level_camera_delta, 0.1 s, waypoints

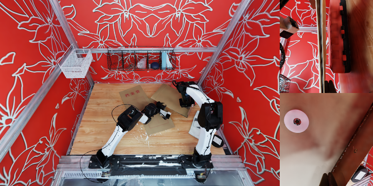R 375 763 490, 37 93 -7, 92 -38 -8, 0. L 220 800 552, 83 3 56, -2 100 -3, 3. Camera 881, -1 76 65, 100 1 0

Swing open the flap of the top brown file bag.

R518492487501499499500 L500497502500500500497
